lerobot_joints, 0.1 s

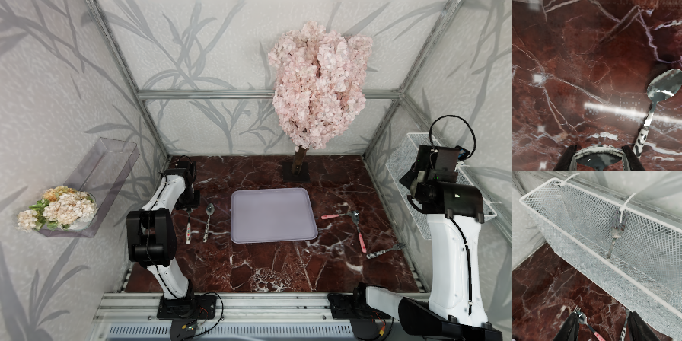R joints -9 71 99 -70 32 28, 265 -440 393, 53 -64 -56, -78 -62 -3, 39. L joints 4 103 81 -63 -7 -5, 350 347 98, 7 14 -99, 15 -98 -13, 37. Camera -101 56 890, 64 0 -77, 0 -100 -1
{"right_j1.pos": -8.6, "right_j2.pos": 70.7, "right_j3.pos": 98.7, "right_j4.pos": -69.8, "right_j5.pos": 31.8, "right_j6.pos": 28.5, "right_grip.pos": 41, "left_j1.pos": 4.1, "left_j2.pos": 103.1, "left_j3.pos": 80.9, "left_j4.pos": -62.6, "left_j5.pos": -7.1, "left_j6.pos": -4.9, "left_grip.pos": 39}

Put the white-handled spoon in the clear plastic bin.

{"right_j1.pos": -9.5, "right_j2.pos": 67.6, "right_j3.pos": 89.4, "right_j4.pos": -65.8, "right_j5.pos": 24.1, "right_j6.pos": 22.3, "right_grip.pos": 42, "left_j1.pos": 2.1, "left_j2.pos": 98.6, "left_j3.pos": 87.0, "left_j4.pos": -66.9, "left_j5.pos": -14.7, "left_j6.pos": -0.5, "left_grip.pos": 0}
